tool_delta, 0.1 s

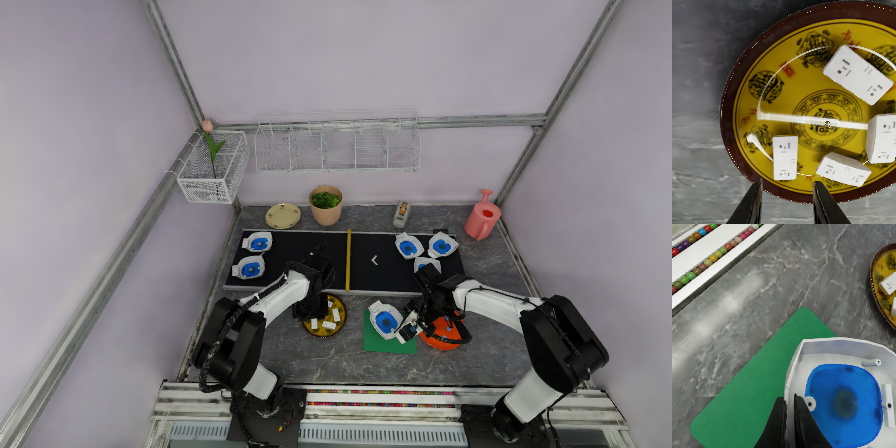R 162 831 283, -64 73 -24, -59 -26 77, 7. L -96 837 333, 0 100 -1, 100 0 9, 32. Camera 894, -2 76 65, 100 3 0

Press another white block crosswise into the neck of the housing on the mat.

R500486511503506498493 L500500500500500500501
